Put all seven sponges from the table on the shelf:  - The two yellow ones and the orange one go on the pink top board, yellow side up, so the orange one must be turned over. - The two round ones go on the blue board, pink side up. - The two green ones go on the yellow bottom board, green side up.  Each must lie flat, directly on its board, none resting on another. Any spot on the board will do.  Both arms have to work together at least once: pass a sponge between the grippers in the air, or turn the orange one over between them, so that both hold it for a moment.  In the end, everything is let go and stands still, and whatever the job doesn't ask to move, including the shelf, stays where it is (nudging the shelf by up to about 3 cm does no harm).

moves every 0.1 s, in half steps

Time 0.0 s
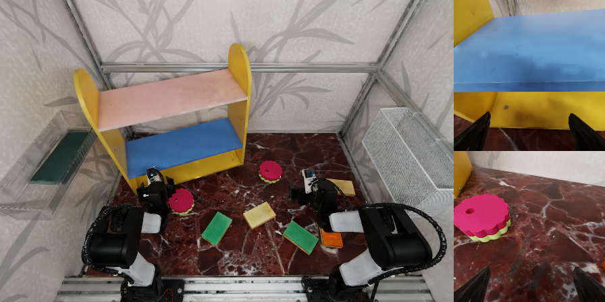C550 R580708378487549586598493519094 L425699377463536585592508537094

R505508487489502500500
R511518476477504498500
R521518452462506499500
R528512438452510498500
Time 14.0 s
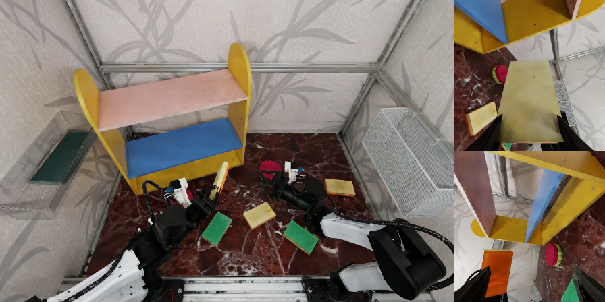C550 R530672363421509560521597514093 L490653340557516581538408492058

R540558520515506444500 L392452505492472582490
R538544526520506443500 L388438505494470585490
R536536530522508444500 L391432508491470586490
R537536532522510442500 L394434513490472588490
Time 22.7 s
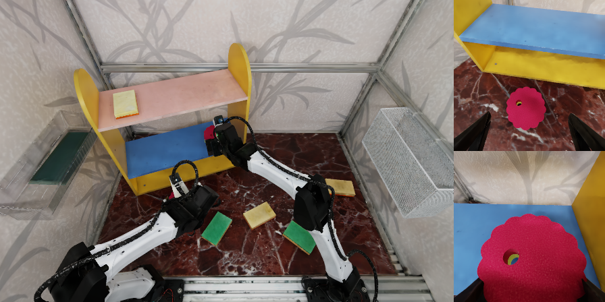C550 R490673411468551580593500538083 L458684353462554575588496547093

R489528545499506497490 L515592499511494500500
R494530536 L502586505507494505500
R506530525 L487564508506494506500
R508522524 L480550510506494508500
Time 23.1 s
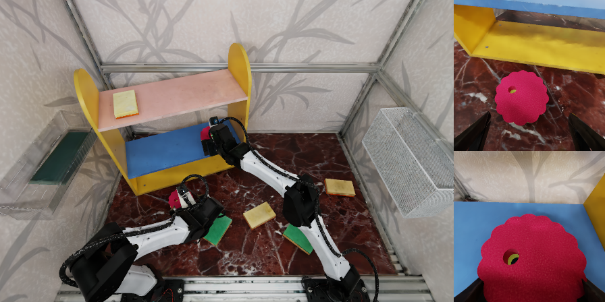C550 R486679415468552579593499537083 L460699352462555574588497547093

R514516522 L473534503503494510500
R514510522 L468530499497494514500
R514502520504506501490 L476516496497496514500
R515500518 L479510493497498514500
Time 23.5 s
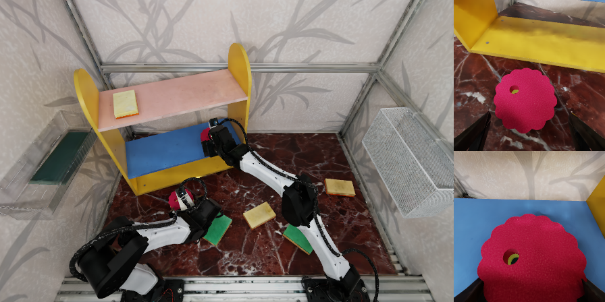C550 R486681416469553579593499537083 L458704354460554574587497549093

R514500515 L484502492498500512500
R516500516 L482502491498500512500
R516500516 L482502490498498512500
R516500516 L482502490498498512500
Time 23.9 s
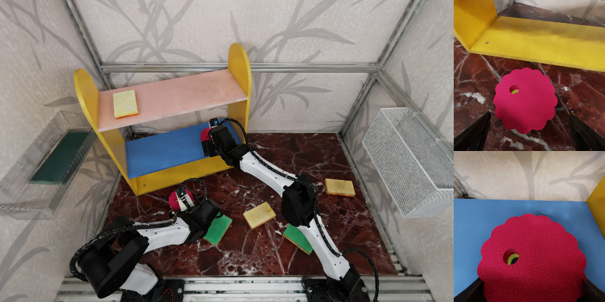C550 R486681417469552579593499537083 L458704353460554574587498549093

R514500514 L484500492498498512500
R511500510 L486500493499498510500
R506500506 L489498494499498508500
R503500503 L493500495
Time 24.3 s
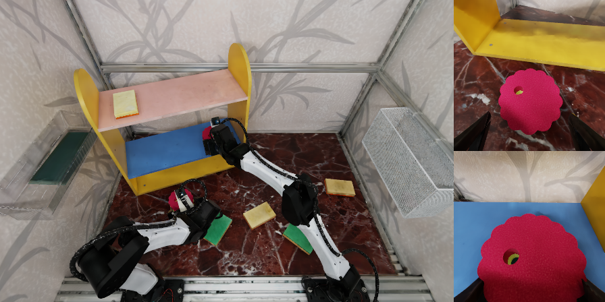C550 R488681418470551581594499535083 L456704353457553574587501549093

L497500497
R501500498
hold
hold
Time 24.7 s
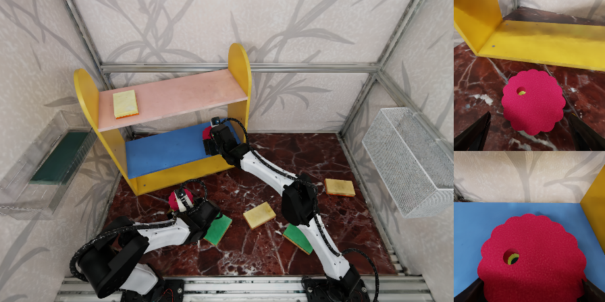C550 R488681419471551581594499535083 L456704352456552573587503550093

hold
R499500497498498499514 L505510510501500496500
R499502497498498499512 L506518519504500495500
R499502497498498499510 L507528524504502495500
